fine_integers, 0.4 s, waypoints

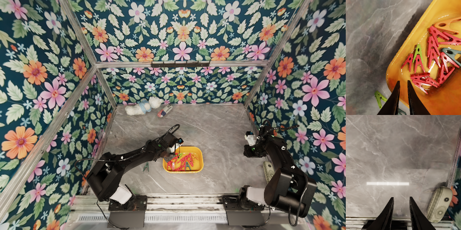R 238 -385 106, 20 1 -98, 0 -100 -1, 31. L 258 86 82, 34 -18 -92, -80 -57 -18, 14. Camera -109 54 904, 63 1 -77, 0 -100 -1
23756,-38473,10610,-31168,-50,-3119,3138,25804,8588,8157,27125,-14560,6232,1419

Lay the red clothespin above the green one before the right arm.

23755,-38459,10610,-31167,-75,-3121,3006,25660,7297,6671,26608,-15426,5630,1404
